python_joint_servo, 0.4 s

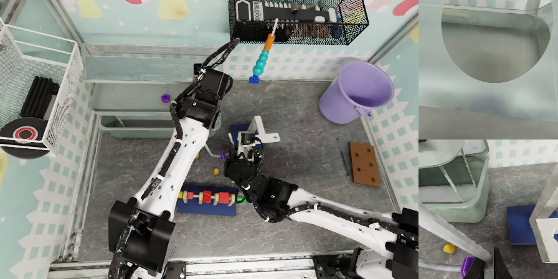R joints 56 110 70 1 38 38, 365 49 120, 85 16 -49, 10 -98 -15, 9. L joints -22 112 103 -43 -17 -20, 497 160 193, 66 6 -75, 9 -100 0, 60. Camera 127 179 750, 40 -8 -91, -4 -100 7
right.servo_j([0.978, 1.925, 1.214, 0.016, 0.661, 0.656])
right.gripper.move(0.009)
left.servo_j([-0.393, 1.953, 1.790, -0.742, -0.304, -0.353])
left.gripper.move(0.060)

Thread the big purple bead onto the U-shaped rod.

right.gripper.move(0.000)
left.servo_j([-0.393, 1.950, 1.785, -0.738, -0.297, -0.359])
left.gripper.move(0.056)
